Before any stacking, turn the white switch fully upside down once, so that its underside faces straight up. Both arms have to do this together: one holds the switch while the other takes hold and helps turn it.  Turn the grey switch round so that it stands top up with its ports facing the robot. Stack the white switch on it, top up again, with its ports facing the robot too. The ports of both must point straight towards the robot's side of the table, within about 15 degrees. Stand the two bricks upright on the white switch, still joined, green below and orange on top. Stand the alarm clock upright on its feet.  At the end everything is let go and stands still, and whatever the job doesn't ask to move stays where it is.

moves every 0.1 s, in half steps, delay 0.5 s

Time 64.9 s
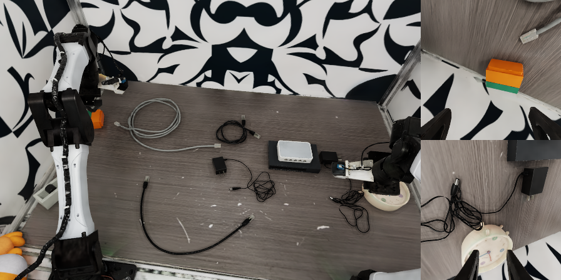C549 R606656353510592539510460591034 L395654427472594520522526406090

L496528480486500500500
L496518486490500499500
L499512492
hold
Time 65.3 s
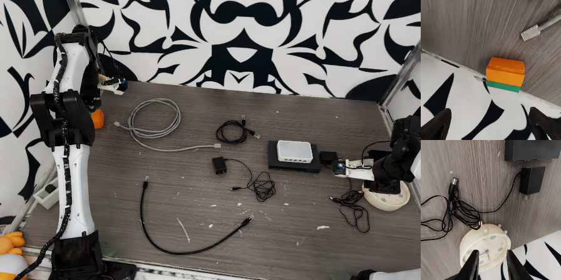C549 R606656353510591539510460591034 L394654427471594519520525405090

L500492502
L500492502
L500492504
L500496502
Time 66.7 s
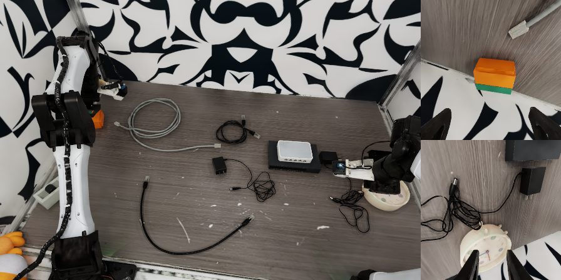C549 R606656353510592539510460591034 L394658424472595512520518404090

L492496517512498501500
L494498513510500501500
L494490513510500501500
L493492509508500501500
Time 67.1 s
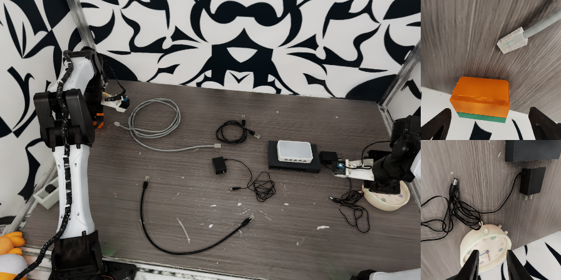C549 R606656353510592539510460591034 L393671422472596507521513403090

L495490509508500501500
L495494509506500499500
L495496507
L495496507
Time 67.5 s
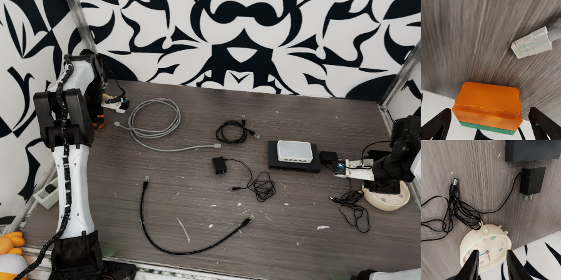C549 R606656353510592539510460591034 L392674424472595509521516403090

L495496507
L499496504
L500496504
L502498502
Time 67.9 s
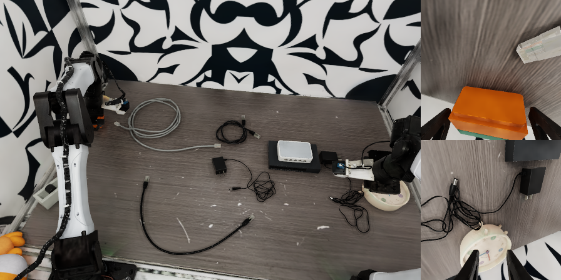C549 R606656353510592539510460591034 L391676424471595510521517404090

L502496502
hold
hold
hold
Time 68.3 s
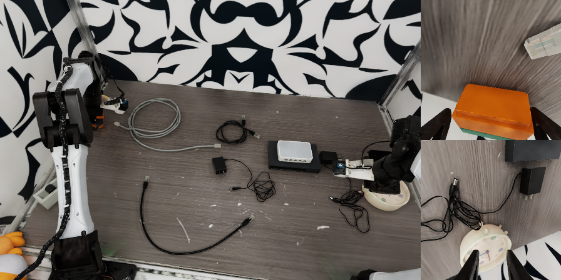C549 R606656353510592539510460591034 L390676425471595511521518404090

L500496500
L500494502
L500492502
L500492502
L500492502
L500492502502500500460
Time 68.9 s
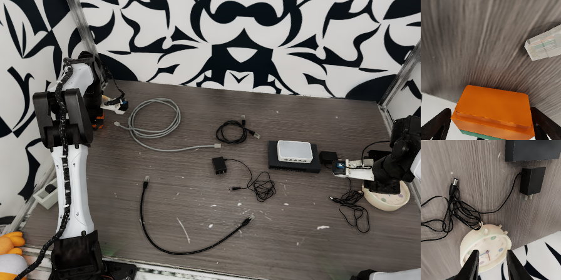C549 R606656353510592539510460591034 L390676425471595511521518404090

L500492502502500502460
L500492502502500502479
L500492502502500502484
L500492502502500502484
L500492502502500500484
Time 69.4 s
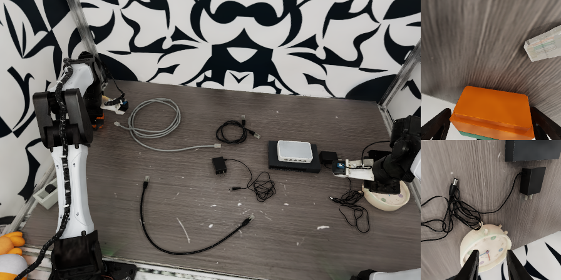C549 R606656353510592539510460591034 L390676425471595511521518404081

L500474502
L500454500
L500436500
L500426500
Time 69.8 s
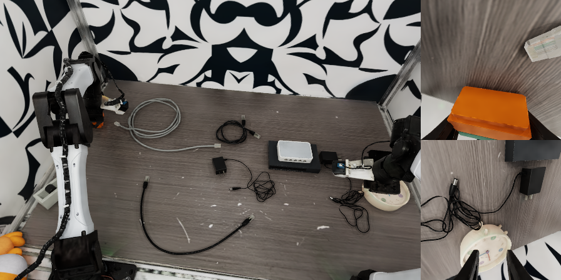C549 R606656353510592539510460591034 L390676425471595512521518404067

L501454494
L502488486492500499490
L503524479486500498490
L502528484488500498490
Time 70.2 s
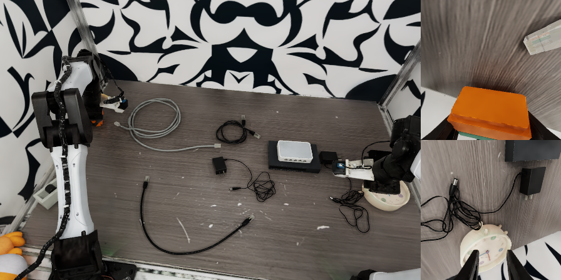C549 R606656353510592539510460591034 L390672426471595513521519404067

L501526490490500499490
L501526494492500499490
L500524496494500499490
L500526498494500499490
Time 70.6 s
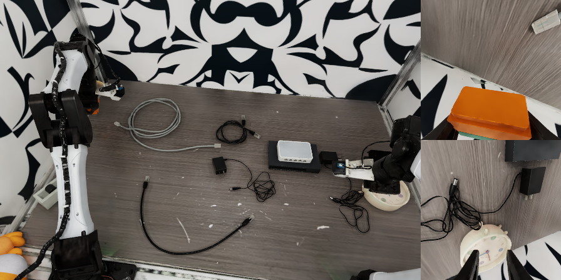C549 R606656353510592539510460591034 L390661427470594517521524405067

L500524498
L500518498
L500508500
hold
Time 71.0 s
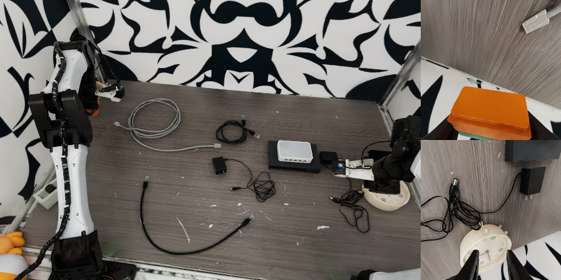C549 R606656353510592539510460591034 L390661426471594515521522405067

L498496502
hold
hold
hold
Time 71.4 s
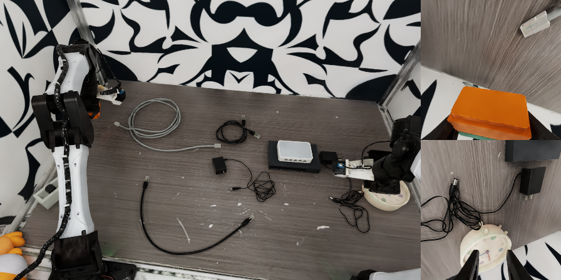C549 R606656353510592539510460591034 L390665425471595512521518404067

L529496492503498494490
L559492487506496487490
L584482482512494480490
L573450501520494485490
